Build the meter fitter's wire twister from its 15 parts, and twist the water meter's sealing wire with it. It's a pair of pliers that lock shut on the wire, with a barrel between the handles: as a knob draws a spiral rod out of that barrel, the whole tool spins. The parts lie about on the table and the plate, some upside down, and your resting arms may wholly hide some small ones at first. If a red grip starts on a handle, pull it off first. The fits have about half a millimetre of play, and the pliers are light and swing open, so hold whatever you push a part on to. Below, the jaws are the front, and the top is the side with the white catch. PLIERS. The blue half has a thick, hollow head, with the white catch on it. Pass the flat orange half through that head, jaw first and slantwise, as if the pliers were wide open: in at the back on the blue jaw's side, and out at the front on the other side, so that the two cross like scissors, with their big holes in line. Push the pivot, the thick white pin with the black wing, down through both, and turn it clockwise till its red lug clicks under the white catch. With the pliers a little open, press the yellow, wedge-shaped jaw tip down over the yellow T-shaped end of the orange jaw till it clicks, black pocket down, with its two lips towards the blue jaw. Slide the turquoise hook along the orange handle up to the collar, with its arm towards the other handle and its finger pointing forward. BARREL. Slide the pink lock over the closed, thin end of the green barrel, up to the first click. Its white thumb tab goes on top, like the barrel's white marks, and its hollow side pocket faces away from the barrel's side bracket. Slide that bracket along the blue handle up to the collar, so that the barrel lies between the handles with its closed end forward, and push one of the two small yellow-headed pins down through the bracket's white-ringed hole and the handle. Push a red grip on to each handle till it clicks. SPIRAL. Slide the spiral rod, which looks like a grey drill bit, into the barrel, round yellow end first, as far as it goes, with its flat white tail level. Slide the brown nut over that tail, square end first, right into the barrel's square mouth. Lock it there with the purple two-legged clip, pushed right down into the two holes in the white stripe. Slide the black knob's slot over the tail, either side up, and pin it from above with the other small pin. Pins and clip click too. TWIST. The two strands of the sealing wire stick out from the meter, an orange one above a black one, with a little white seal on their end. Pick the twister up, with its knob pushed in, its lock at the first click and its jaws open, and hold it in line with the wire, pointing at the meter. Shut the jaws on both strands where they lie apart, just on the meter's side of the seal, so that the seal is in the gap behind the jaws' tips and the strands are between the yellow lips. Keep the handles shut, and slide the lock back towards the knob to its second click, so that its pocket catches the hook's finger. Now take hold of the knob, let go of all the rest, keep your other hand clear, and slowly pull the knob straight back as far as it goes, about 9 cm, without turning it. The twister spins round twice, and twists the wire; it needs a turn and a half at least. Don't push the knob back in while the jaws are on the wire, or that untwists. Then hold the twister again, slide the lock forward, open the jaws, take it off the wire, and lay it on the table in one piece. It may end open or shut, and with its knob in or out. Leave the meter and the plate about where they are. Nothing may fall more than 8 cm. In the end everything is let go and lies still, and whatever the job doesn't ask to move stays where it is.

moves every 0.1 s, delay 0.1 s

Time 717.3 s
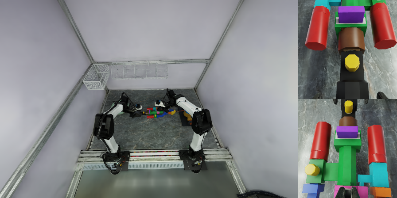C552 R519689363426567495495502600008 L478697360578562506506502400055

L506506499496501497500
L505504499497501497500
L504500500
L502498501
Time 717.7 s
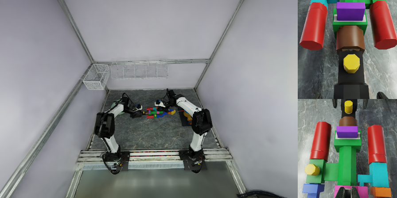C552 R519689363426567495495502600008 L479699359579561504506499400055

L501498501
hold
hold
hold
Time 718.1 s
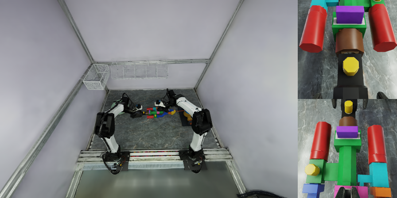C552 R519689363426567495495502600008 L480699359580560503505498400055

L501500501
L502500500500500501500
L502500500
L502500499499500502500
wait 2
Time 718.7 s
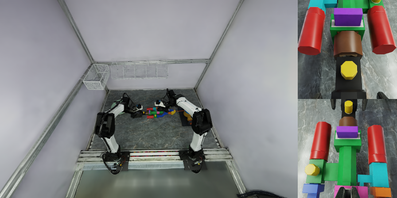C552 R519689363426567495495502600008 L481699359580560502505497400055

L499500501500499502460
L498500502500499502460
L499500502500500502464
L498500502501500501470
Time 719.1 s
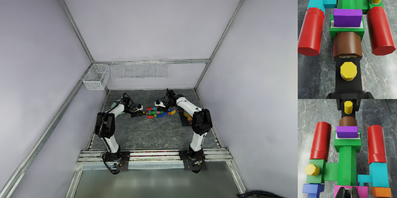C552 R519689363426567495495502600008 L481699359580560502505497400031

L499501501501500501470
L499501500501500501470
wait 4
R500500501500500500514
R500500501500500500508
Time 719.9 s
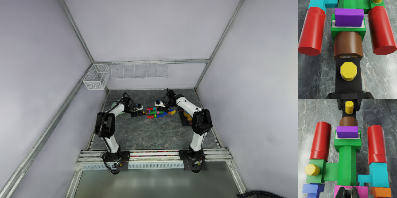C552 R519689363426567495495502600009 L481699359579561502505497400031

R500500501500500500506
R510511506499504493500 L501497499
R515519510498505490500 L502496499500500497490
R514520509498505490500 L502496499
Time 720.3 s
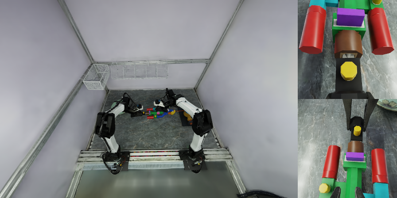C552 R515684361421560492490500599016 L480700359577563503506498400031

R513520509499505490500 L502496499
R513520507498504490500 L502496499
R512518504498503491500 L502495499
R515508501498502492500 L502495499
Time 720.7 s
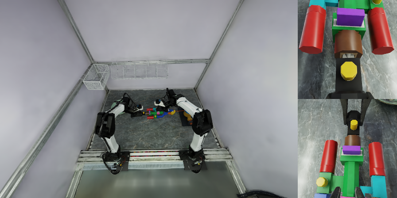C552 R517686362423563493493502600016 L480700359578563503506498400031

R518498499499501493500 L502495500
R517482500501501493500 L502495500
R515470499502501492500 L502495500
R510476497502500493500 L502495500
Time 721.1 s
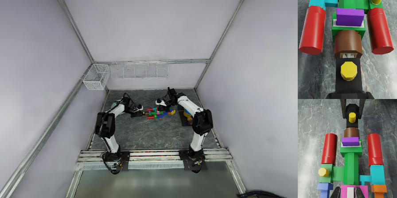C552 R521681363425566494495503600016 L480700359578562503505497400031

R508480496502500494500 L502496500
R507484495502500494500 L501497500
R506487497503500495500 L500497500
R504491499504500496500 L500497501
